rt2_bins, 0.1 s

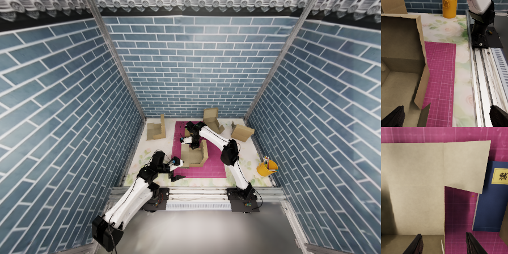R 329 33 106, -1 14 -99, 100 2 0, 47. L 118 107 166, 10 -90 -41, -99 -11 0, 94. Camera -123 62 884, 64 -1 -76, 0 -100 1

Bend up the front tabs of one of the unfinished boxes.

0 129 128 127 129 127 128 131 128 128 128 128 128 128 0
